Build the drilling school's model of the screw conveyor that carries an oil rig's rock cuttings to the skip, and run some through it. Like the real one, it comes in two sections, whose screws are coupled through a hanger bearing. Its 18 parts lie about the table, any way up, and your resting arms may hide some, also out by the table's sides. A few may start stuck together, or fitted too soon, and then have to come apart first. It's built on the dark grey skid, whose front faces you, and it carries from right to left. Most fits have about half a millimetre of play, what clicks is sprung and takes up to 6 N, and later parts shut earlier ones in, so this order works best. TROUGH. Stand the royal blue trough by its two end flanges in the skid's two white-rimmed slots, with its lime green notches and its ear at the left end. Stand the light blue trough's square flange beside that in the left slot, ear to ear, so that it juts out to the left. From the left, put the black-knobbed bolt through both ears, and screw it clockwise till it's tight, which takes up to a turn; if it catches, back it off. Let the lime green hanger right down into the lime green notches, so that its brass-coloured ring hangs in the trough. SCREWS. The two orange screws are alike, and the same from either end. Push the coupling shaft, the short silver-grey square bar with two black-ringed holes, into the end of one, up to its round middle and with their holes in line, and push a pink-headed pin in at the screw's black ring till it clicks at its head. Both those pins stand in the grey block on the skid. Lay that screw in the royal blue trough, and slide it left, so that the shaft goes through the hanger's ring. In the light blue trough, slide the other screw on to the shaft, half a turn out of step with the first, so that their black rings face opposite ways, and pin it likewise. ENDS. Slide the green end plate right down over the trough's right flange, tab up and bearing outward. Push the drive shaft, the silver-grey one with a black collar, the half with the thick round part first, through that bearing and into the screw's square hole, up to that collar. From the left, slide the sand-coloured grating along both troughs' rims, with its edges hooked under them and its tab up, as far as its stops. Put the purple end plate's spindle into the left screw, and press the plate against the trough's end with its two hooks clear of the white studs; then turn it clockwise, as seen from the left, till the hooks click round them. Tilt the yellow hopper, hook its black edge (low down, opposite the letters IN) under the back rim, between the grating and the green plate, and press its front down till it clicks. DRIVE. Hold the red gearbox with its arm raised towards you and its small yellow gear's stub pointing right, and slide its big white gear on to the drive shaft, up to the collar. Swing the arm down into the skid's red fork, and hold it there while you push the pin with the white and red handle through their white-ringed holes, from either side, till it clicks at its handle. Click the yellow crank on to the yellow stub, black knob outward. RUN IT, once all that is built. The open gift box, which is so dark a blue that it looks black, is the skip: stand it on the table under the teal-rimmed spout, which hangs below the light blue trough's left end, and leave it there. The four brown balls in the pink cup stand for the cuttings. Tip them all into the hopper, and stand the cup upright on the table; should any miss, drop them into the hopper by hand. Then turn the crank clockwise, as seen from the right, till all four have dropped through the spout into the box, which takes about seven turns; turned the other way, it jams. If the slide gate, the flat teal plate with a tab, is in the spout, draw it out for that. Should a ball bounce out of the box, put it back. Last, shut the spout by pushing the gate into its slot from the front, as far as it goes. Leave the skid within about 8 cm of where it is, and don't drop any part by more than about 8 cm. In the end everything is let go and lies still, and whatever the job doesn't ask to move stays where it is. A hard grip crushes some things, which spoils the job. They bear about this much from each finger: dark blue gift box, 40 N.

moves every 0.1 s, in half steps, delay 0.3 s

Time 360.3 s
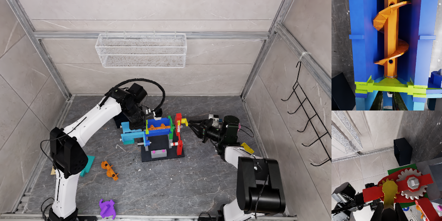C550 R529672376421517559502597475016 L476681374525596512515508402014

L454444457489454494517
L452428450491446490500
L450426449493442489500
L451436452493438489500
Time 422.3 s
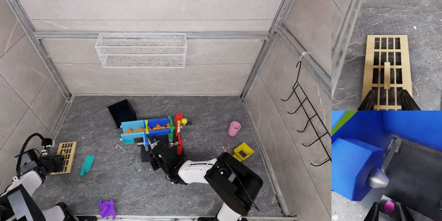C550 R486705355458560568585500552027 L374707350492571569599500512035

R502504501
R503504499
R503504499
R503504499
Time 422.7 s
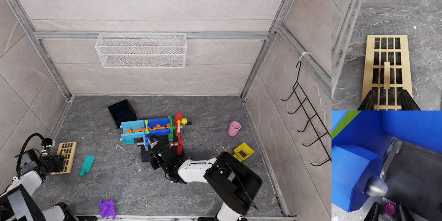C550 R485705356457561567585501553027 L374707350492571569599500512035

R503504499
R503504499
R503504499
R503504499
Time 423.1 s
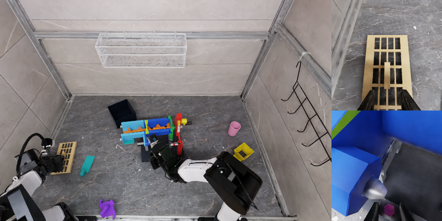C550 R485705356457561567585501553027 L374707350492571569599500512035

R503504497498500499491
R503504497499500497491
R503504497499500497477
R503504497501500498482
R503504497500500500490
R503504497498500499490
R503504497498500499490
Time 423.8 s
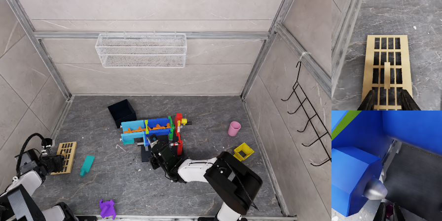C550 R485705356457561567585501553011 L374707350492571569599500512035

R503504497
R503504497
R503504497
R503504497
R503504497
R503504497
R503504497
R503504497
R503504497
R503504497
R503504497
R503504497
R503504499
R503488499
R501472498
R500458500
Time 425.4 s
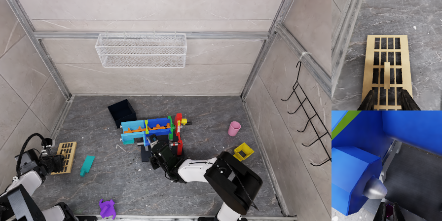C550 R485705356457561567585501553011 L374707350492571569599500512035

R497442501502500501490
R497450501
R497460503
R530444491491494508490
R563422481479488512490
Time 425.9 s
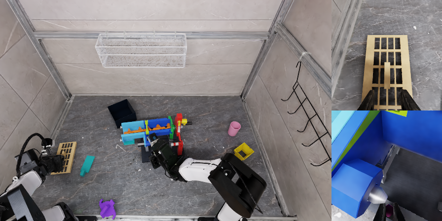C550 R486702355457563565584501554011 L374707350492571569599500512035

R568394487475490512490
R539376496478490514490
R487364519483496507490
R459352539487506502490
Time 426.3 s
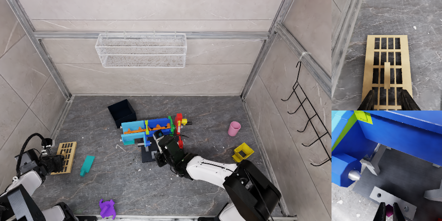C550 R492698354457567561584505553011 L374707350492571569599500512035

R444352559491518497490
R443370567491528490490
R450408561488528485490
R460432556488526485490
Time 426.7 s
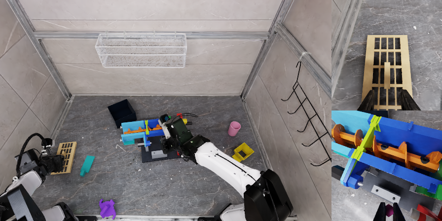C550 R496677358458573553586514549011 L374707350492571569599500512035

R476468553487522489490
R482492553488516492490
R490496537495510496490
R486500533497506501490
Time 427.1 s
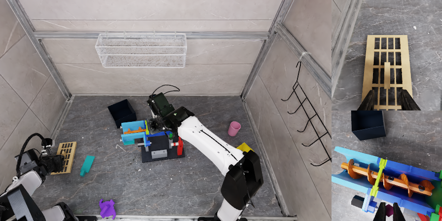C550 R488664368469580551592511539011 L374707350492571569599500512035

R486496533501504504490
R479492542504502508490
R475492542505500510490
R473488537507498511490
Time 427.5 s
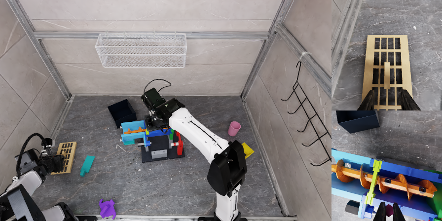C550 R487669371477588542594508534011 L374707350492571569599500512035

R471482536509498511490
R471478536511498512490
R471478536511498512490
R473480537511498512490
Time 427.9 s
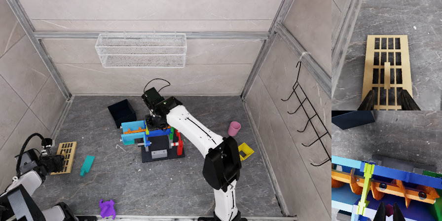C550 R488674373480590538594508532011 L374707350492571569599500512035

R473478537511498512490
R471474535513498511490
R472468533515496511490
R473466531515496511490
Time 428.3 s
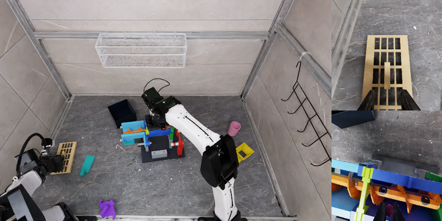C550 R487676374479591536594509532011 L374707350492571569599500512035

R473464529515496511490
R475464530515498511490
R474466531516498510490
R478470528514498509490
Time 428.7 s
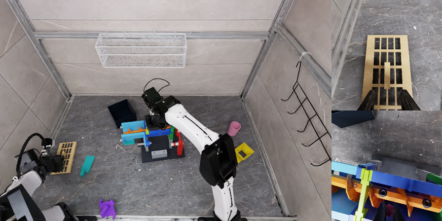C550 R487677375479591535594510532011 L374707350492571569599500512035

R482480521513498506490
R490492511507498504490
R494498506
hold
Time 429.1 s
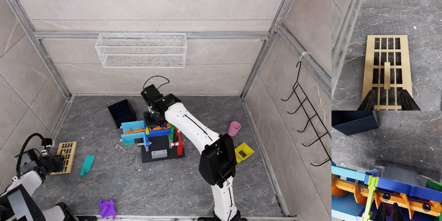C550 R485674377476589538594511533011 L374707350492571569599500512035

hold
R501504496
R501504496
R501504496
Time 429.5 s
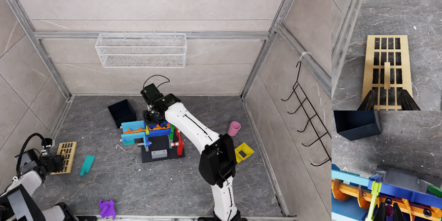C550 R484672379474587541593512534011 L374707350492571569599500512035

R501504496
R501504496
R501504496
R501504496
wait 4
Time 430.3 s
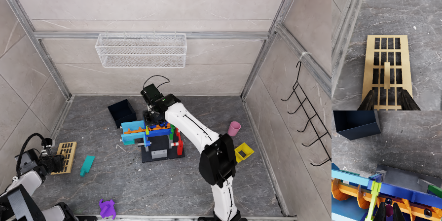C550 R484673379474588541593512534011 L374707350492571569599500512035

hold
R499502502504500501490
R497504503508498501490
R494504504512498502490
R493492508517496506490
R493478508518496508490
